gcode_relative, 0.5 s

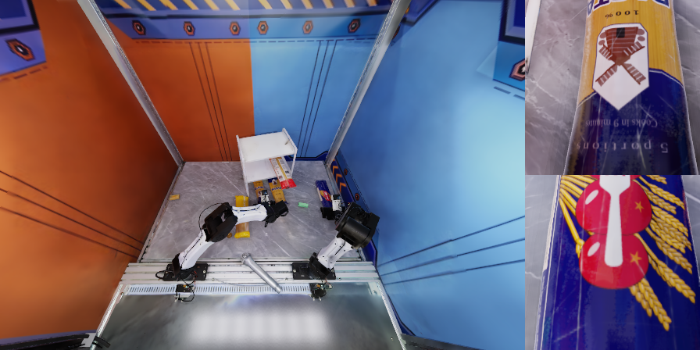R 334 -478 16, 77 6 -64, 5 -100 -3, 87. L 359 -61 30, 75 25 -62, 22 -97 -13, 87. Camera -127 -67 890, 65 0 -76, -1 -100 -1

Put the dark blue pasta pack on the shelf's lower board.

T1 G91 G1 X1.9 Y-0.1 Z-5.3 A-0.2 B-0.2 C0.2 S87.4
T2 G91 G1 X-23.3 Y105.5 Z36.0 A0.1 B1.8 C-1.7 S87.4
